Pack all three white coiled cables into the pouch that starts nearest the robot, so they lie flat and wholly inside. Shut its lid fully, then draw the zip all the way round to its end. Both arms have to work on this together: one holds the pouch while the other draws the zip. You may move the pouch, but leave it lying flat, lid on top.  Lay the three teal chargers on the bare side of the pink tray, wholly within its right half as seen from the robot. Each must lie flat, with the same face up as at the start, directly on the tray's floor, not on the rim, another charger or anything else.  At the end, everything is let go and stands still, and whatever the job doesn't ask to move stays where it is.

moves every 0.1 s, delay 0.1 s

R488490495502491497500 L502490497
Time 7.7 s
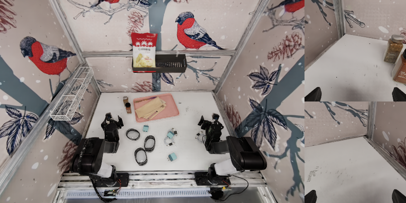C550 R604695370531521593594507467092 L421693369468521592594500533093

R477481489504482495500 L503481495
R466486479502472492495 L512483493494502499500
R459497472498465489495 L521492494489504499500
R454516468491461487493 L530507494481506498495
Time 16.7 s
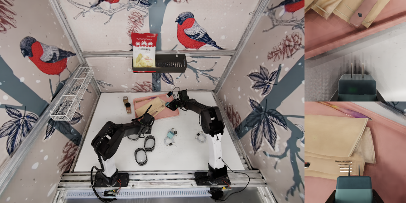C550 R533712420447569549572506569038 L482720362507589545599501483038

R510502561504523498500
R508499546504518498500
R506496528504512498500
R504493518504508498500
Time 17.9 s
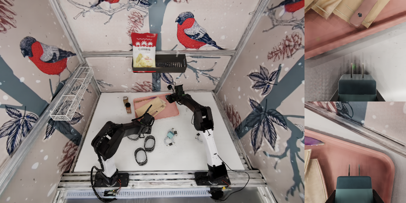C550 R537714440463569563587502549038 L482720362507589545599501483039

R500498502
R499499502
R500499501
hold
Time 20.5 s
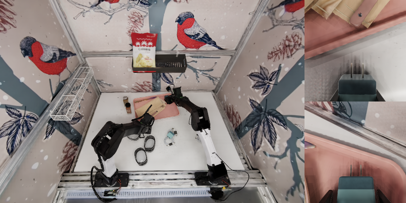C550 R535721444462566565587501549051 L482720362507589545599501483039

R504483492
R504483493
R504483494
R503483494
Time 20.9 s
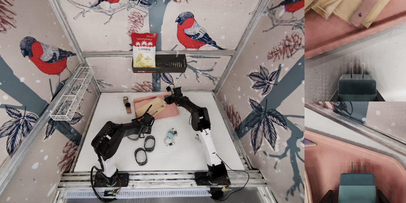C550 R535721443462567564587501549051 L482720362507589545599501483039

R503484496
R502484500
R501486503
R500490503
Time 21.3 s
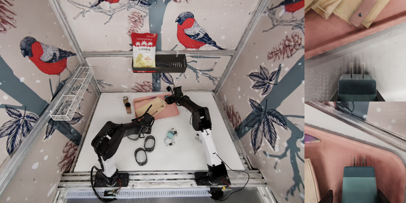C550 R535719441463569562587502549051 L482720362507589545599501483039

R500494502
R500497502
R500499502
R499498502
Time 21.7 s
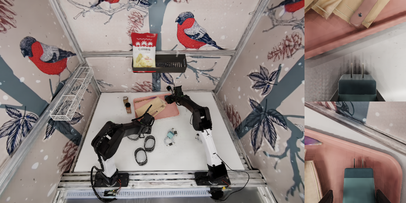C550 R535718441463568563587502549051 L482720362507589545599501483039

R499498502
R499498502
R500499502
hold
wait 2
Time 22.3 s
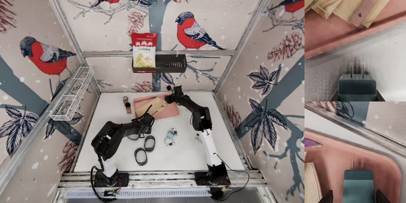C550 R535717442463567564587502549051 L482720362507589545599501483039

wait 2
R502470501503500501500
R503439502508502502500
R504431492507506503500
R505434482506510503500
R506461468500517503500
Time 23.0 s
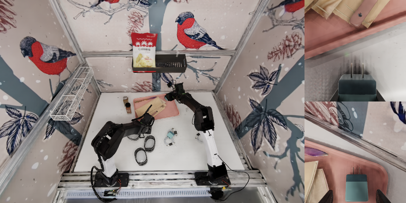C550 R536703441463563568588500548051 L482720362507589545599501483039

R503488460496522504500
R498513447491527504500
R498523440490531504500
R501523434490535503505 L498489498
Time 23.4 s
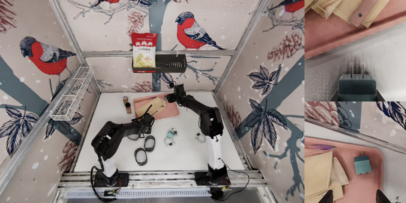C550 R536700421476568569596503529051 L482720362507589545599501483039

R505517432491538503505 L497478497
R507513431492541502500 L501465498499503500500
R510514428491542501500 L508453503500507500500
R513518424490543499500 L516453524503518497500
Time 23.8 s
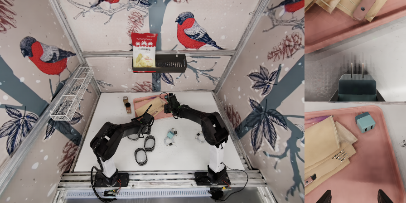C550 R532704396496574567600506499055 L482716361506591542598502481039

R516522419489543497500 L518461537504527496500
R519518418489543496500 L523477545503533497500
R520513417490542495500 L530491549502536499500
R521506420492540494500 L549502545501535499500
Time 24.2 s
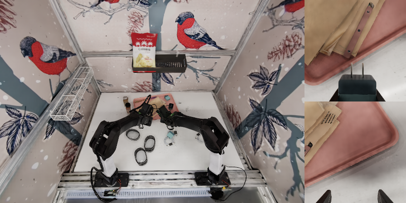C550 R530708374513581557595506469055 L487706374518588543592500462038

R519499424494538494500 L562503540501533499500
R516494440497532494500 L565500535501529498500
R515494452498527493500 L564498531502527497500
R519498471498519492500 L556499523501525497500
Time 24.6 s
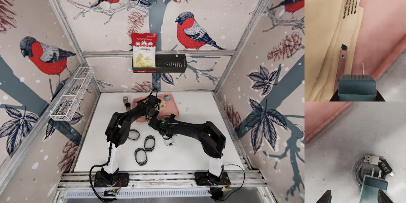C550 R527708352527585545582504443055 L504708391530588537578500437038

R520501484499513491500 L546502520500524498500
R519504492498508490500 L535504518500521499500
R515504494498505490500 L529504517500519498500
R514504496498503490500 L522503511500515498500
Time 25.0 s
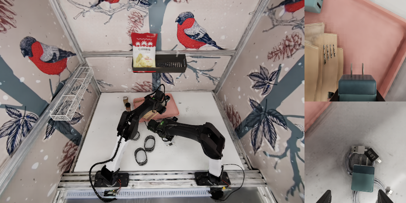C550 R529707347531585542575505434055 L518709401540586532563500423038

R512504497499503490500 L517501509500512498500
R511504497499502491500 L511500502499508499500
R510502497499501493500 L507499499499506499500
R507499498500500495500 L504500496498504499500
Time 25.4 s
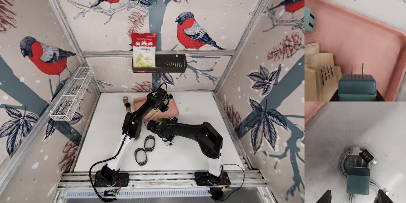C550 R531708346538584539573499431055 L523710405543586529555501417039

R504498499 L504500497499503498500
L505499499500503498500
L505499500500503498500
L505499500500502498500
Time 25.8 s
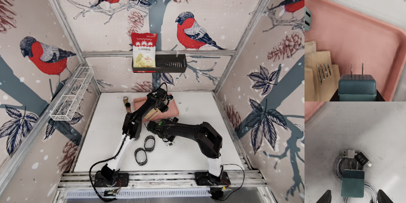C550 R532707346540583539573498432055 L523710404543586527554500416039

L503500501
L502500500
hold
hold
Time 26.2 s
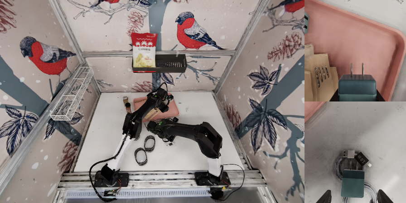C550 R532707346540583540573498432055 L524710404545585526553499415039

hold
hold
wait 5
R499511503500503501500 L505506501
R498521507500506502500 L511513501501501499500
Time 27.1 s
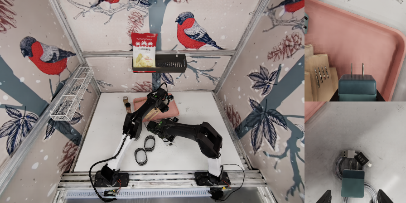C550 R532707346540583540573498432055 L524710404545585526553499415039

R499529507500506502500 L514519501
R500532505500505502500 L516521500
R503530502500503502500 L514520499501501499500
R505530500499503500500 L511516500
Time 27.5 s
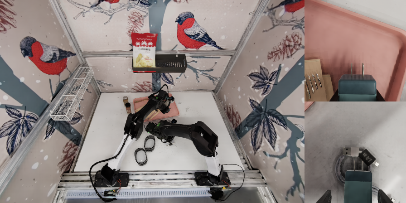C550 R531716347540583539571498430055 L527717404545586525551498414039

R505522500 L506512501501500499500
R504515500 L502514500
R504508500499502501495 L501513499
R505505500499502501495 L500512498
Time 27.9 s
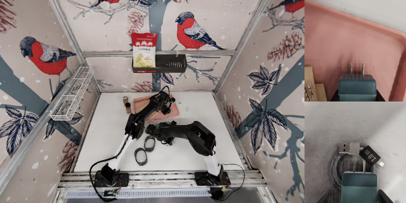C550 R531720347541583539571498430055 L529718405546585527551499414039

R506505499499502500492 L501508499499499501514
R506505499499502500492 L501506499499499500514
R505504499499502500492 L501506499499499500509
R502502499499501501492 L500505498
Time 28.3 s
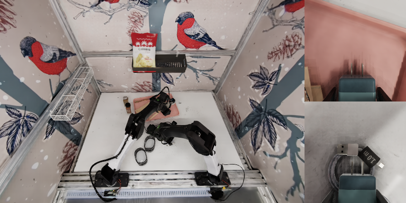C550 R532721347541583538570498429043 L529720405546585526551499414052

R501501499499501501492 L499499497
R500501498499501501492 L497494495498500501500
R499500499499500501492 L496490494
R499500499499500500495 L495487493
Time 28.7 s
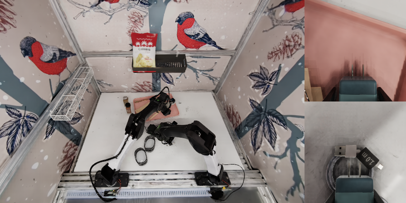C550 R532721347541583538570498429038 L529720405546584527551499414052

R499500499499500500495 L495484494
R499500499499500500506 L495481494
L495478494
L496476497500500500500
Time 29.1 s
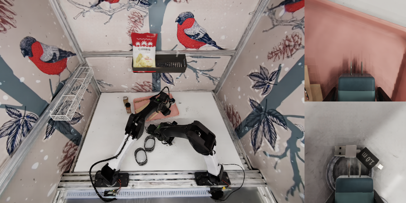C550 R532721347541583538570498429038 L528719404545585525551498414052

L497478498
L497479498
L498478499
L498478500
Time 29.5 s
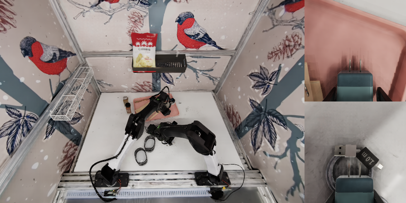C550 R532721347541583538570498428038 L528719403545586524551498414052

L498478500
L499478500
L499478501
L500478502503500498500
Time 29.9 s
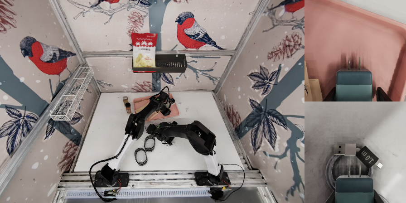C550 R532721346541583537570497428038 L527718403544587524551497414052

L501482502503500498500
L501489501
hold
L499510499
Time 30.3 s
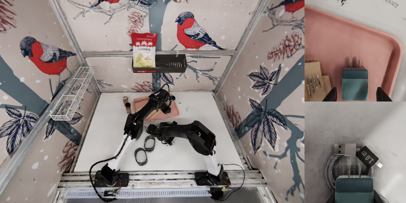C550 R532721346541583537570497428038 L528711403547584527551499414052

L500512499
L500511499
L500508500
L500508500
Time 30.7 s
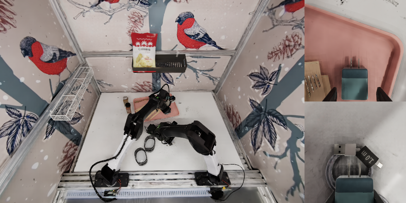C550 R532721346541583537570497428038 L528712403546585526551499414052

L500508500
L500507500
L500506500
L500506500
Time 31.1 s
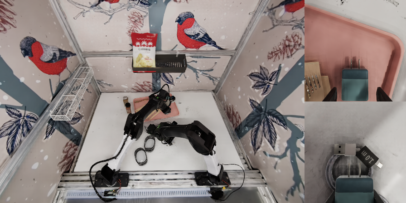C550 R532721346541583537570497428038 L528712403546584527551499414052

L500507499
R502489500 L497489497500500500500
R504477498 L495471496501500500500
R501460500502499501500 L491442495505500497500
R498445502503498503500 L489411495509499495500
R502436511505496506500 L485408491510496494500
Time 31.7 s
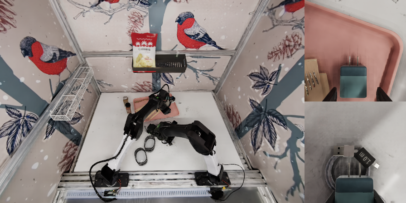C550 R532717347542583536570496428038 L527708402546585526551498414052

R510436517506493507500 L481419487509494494500
R534461525502490501500 L475448479505490496500
R553487533499488496500 L474471479502486497500
R555503540497486494500 L471482477502483497500
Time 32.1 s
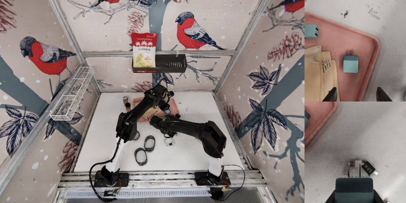C550 R537704352536584541572503431038 L522692395548582531554499416052

R542505545498483495500 L471478475503481496500
R515495555501478500500 L468470470505479495500
R498490561502475502500 L466462469507477493500
R480490569502473503500 L464468459506474493500
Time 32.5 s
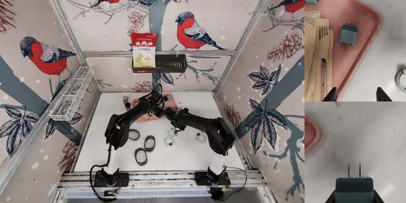C550 R555708366538584538578493437038 L510694382541585533568496427052

R467492577502473503500 L462477453504472494500
R459494581503472504500 L461490446500468496500
R458494579503473503500 L461499443498466497500
R469497576503474503500 L465503441497462498517
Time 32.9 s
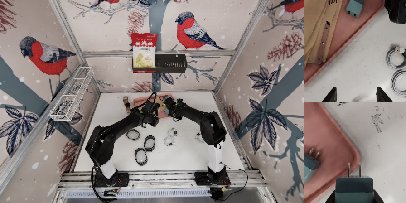C550 R547709392526585546591494458038 L497693359533585540585492448052

R478501574503476503500 L467505439496460499517
R490504560503480503500 L470503436496458500522
R496505550503483503500 L468505432495456501514
R494498530503487503500 L465505430496456501518
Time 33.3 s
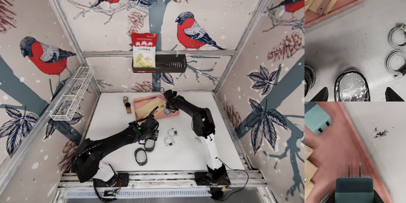C550 R545713410519585549596495472038 L493696338522588543596489473078

R489491519504490503500 L460505430496455502511
R487486512505493504500 L453507432498458503506
R485485510505494504500 L449509435499460505500
R486486509505495504500 L451508449501467506500
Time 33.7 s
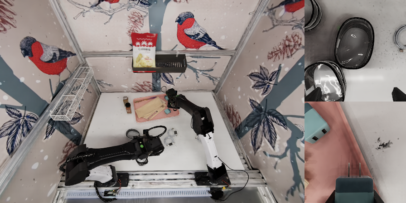C550 R547715415516586548597494477038 L488699312509591540599488505092

R487486509505495504500 L456504463502473506500
R489489507505496503500 L466499484504480504500
R492491506504497503500 L472495497505486504500
R495492504503499502500 L478493505506491504500
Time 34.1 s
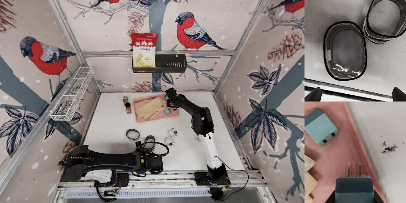C550 R544714417512585551598497481038 L481702298498593538596491528092

R498493502 L482493506506495504500
R500494501 L483493506506498505500
R500494501 L484493506505499505500
R500494501 L486494505504500505500
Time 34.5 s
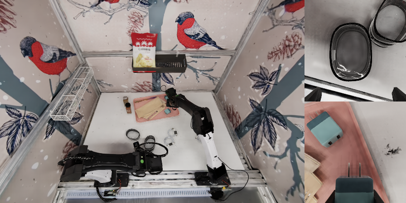C550 R544714417511585552598498481038 L480702299497592539594490531092

R500494500 L489496503503500504500
R500495500 L493499502502500503500
R501495500 L496500501
R501496500
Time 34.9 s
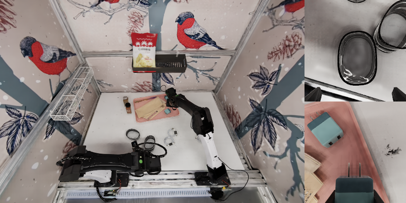C550 R544714417511585552598498481038 L477701300493590543595493531092

R501496500
R501496500
R501496500
R501496500
R501497500
hold
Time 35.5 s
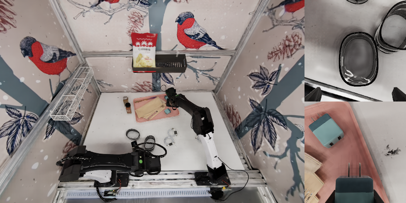C550 R544713417511584552598499481038 L477700300493590543595493531092

hold
hold
R501502499
hold
R501502499
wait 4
R499504503498500499500 L504505502499501499500
R497507507497499498500 L507510505500502498500
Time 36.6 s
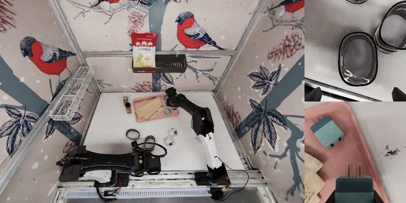C550 R544712417511584553598499481038 L477701300493590543595492531092

R490508518499499499500 L506518508499503499500
R486519526499499499500 L504524511
R489540518496498498500 L503525511
R493554508493498496500 L505525509
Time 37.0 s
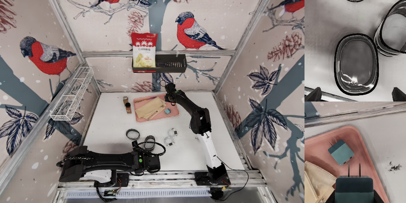C550 R539706427508580559598504481038 L477707303494590543595492530092

R498556497491498496500 L506522507
R498549497493498497500 L506520507
R498541497495498497500 L504520506
R498539496496498498500 L501520506499501501500
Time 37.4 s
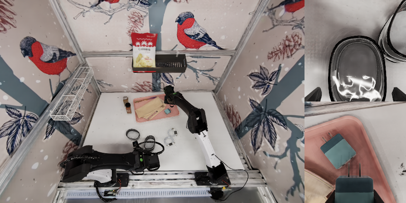C550 R540714427510583555598501481038 L477712304495590543595492530092

R498538496496498498500 L502514504
R498534496496498498500 L503508502
R497525499497498498514 L504504501
R497523500498498499514 L502503500
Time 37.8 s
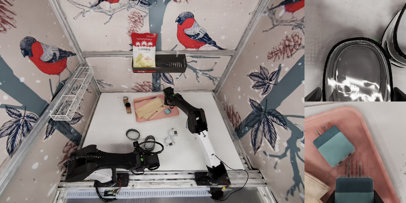C550 R540718426510583554598500481041 L477716306494590543595492529092

R498523499497498498509 L500503500499500500495
R498523498497499498500 L500504500499500501495
R500516494495499498500 L499503500499500501492
R500503493496499498500 L499503500500500501492
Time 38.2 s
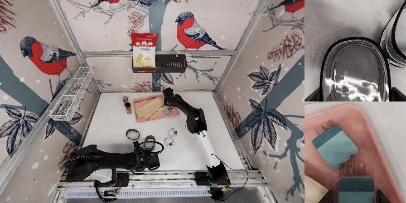C550 R539722426510583554598500481051 L477716306494591542595492529085

R501493493497499499500 L500501500500500500492
R501490494497499499500 L500501500500500500492
R501488494 L500500500500500500492
R501485495 L500500500500500500492
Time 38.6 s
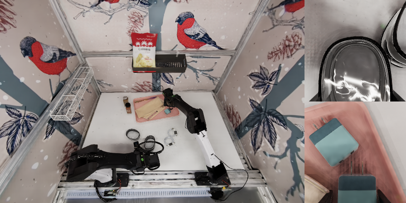C550 R539722425511584553598499482051 L477717306495591542595492529075

R500484496 L499500500500500500492
R500482497500500500500 L499500500500500500495
R500483497 L499500500500500500495
R500485497 L499500500500500500506
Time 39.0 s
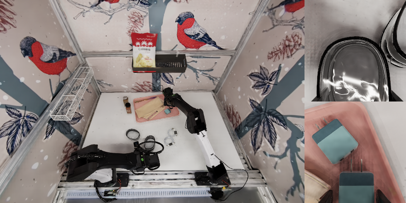C550 R539720425511585552598498482051 L477717306495591542595492529072

R501484498
R501484499
R501484499
R501484499
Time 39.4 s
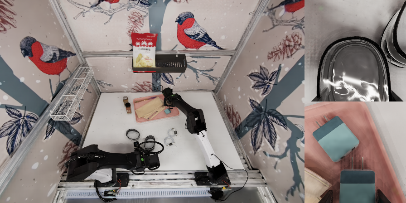C550 R539720424511585552598498482051 L477717306495591542595492529072

R501484500
R501484500
R501483501
R500485501
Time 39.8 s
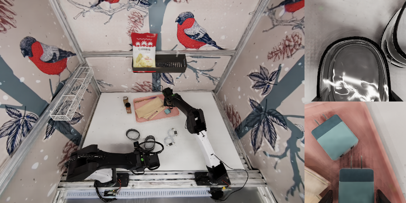C550 R539720424512585551598497482051 L477717306495591542595492529072

R500486502
R500488502
R500493502
hold
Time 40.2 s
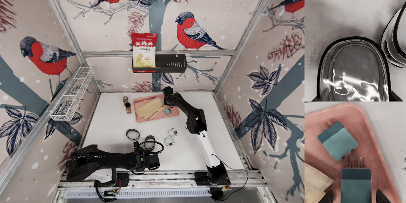C550 R539716424511584552598498482051 L477717306495591542595492529072

R501503500
R501504500
R501504500
R501504500
R501504500
R500504500
R501504500
R501504500
R501504500
R498477500504499502500
R496449500507498504500
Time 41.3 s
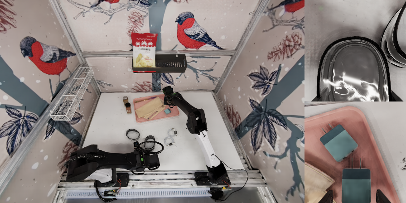C550 R539715424511584553598498482051 L477717306495591542595492529072

R494441494508493504500
R491438489509487504500
R490458479506478502500
R487480474504470500500
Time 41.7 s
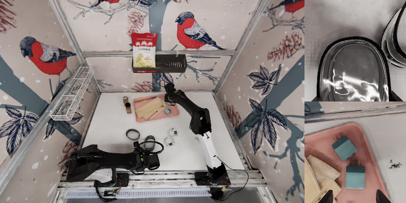C550 R539701422506581558599501487051 L477717306495591542595492529072

R485503467501460498500
R484513463500454498500
R484517456500446498500
R486515452501441500500
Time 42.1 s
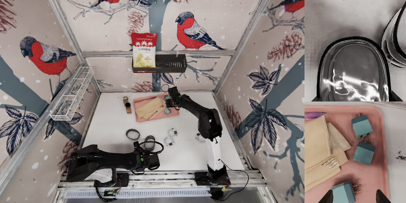C550 R537704409489584554598499522051 L477717306495591542595492529072

R486512447501438501500
R484511444501435502500
R483508441501434504500
R484508435500434504500
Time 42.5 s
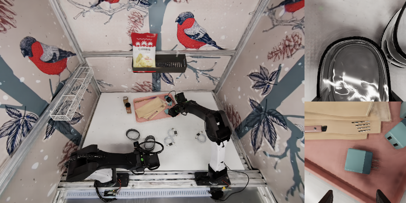C550 R537710394466586538572499569051 L477717306495591542595492529072

R488505430498434504500
R490503425497434505500
R491500423496435505500
R493498423496435506500
